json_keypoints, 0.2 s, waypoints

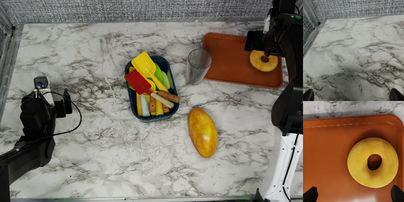R 546 -402 101, 34 -11 -93, -25 -97 2, 90. L 390 328 105, 90 15 -42, 10 -99 -12, 91. Camera 8 7 881, 41 -1 -91, -3 -100 0
{"right": {"points": [504.8, -389.1, 213.1, 559.9, -348.6, 100.1, 532.6, -455.4, 102.3]}, "left": {"points": [282.4, 310.9, 155.4, 395.7, 273.4, 98.1, 384.3, 383.4, 112.0]}}

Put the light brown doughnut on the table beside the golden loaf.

{"right": {"points": [517.5, -399.1, 200.5, 567.7, -355.0, 86.3, 540.3, -462.9, 86.9]}, "left": {"points": [282.5, 310.9, 155.5, 395.7, 273.4, 98.2, 384.3, 383.4, 112.1]}}
